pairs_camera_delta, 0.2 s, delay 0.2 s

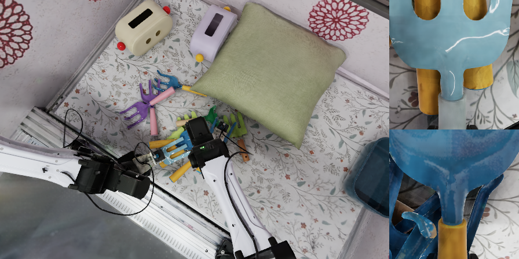R 41 94 708, 4 16 99, 88 47 -11, 23. L -163 122 714, 32 -1 95, 44 89 -14, 22. Camera 756, 0 -20 -98

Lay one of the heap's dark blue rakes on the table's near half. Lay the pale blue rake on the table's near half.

R: position x=+10 y=-8 z=-77 rotation rx=-1.2 ry=+0.4 rz=-0.5 grip=-23 | L: position x=+5 y=-17 z=-89 rotation rx=-0.6 ry=+1.0 rz=-0.2 grip=-22
